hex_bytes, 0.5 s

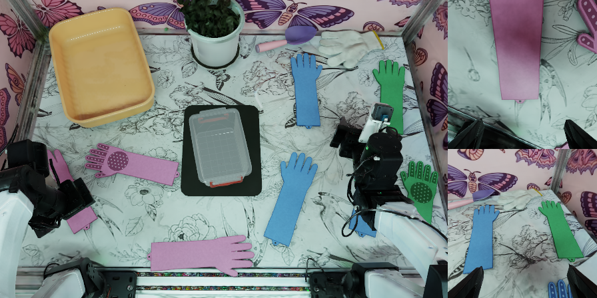R 340 729 359, 22 38 90, 97 -4 -22, 91. L -348 782 159, -1 100 3, 81 -1 59, 88. Camera 864, 1 93 38, 100 -1 0

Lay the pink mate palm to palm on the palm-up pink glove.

8008008008008008000007FC7FE8008028018000DD
